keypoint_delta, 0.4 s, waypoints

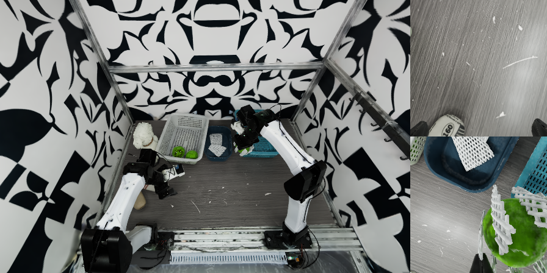R 166 682 490, -17 97 19, 91 8 42, 2. L -155 764 335, 47 87 17, 34 0 -94, 90. Camera 907, 0 78 63, 100 0 0

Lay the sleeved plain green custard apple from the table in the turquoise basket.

R524491541499493531491491527 L500500500502500496499500504
